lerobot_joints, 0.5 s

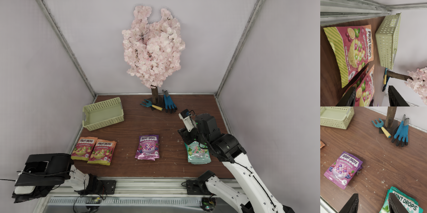R joints 31 50 70 -61 -2 -1, 209 -173 297, 63 42 -65, 55 -84 -1, 44. L joints 100 86 38 -69 62 30, 123 473 100, 90 -5 -42, 42 -4 91, 46. Camera -125 -71 871, 65 2 -76, 1 -100 -2
{"right_j1.pos": 31.1, "right_j2.pos": 49.7, "right_j3.pos": 70.0, "right_j4.pos": -60.6, "right_j5.pos": -1.8, "right_j6.pos": -1.3, "right_grip.pos": 48, "left_j1.pos": 99.8, "left_j2.pos": 85.9, "left_j3.pos": 38.4, "left_j4.pos": -69.0, "left_j5.pos": 61.9, "left_j6.pos": 30.1, "left_grip.pos": 49}

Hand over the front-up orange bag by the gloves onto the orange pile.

{"right_j1.pos": 31.0, "right_j2.pos": 49.8, "right_j3.pos": 70.0, "right_j4.pos": -60.9, "right_j5.pos": -1.7, "right_j6.pos": -1.3, "right_grip.pos": 48, "left_j1.pos": 100.0, "left_j2.pos": 86.6, "left_j3.pos": 38.2, "left_j4.pos": -69.7, "left_j5.pos": 62.7, "left_j6.pos": 30.4, "left_grip.pos": 49}
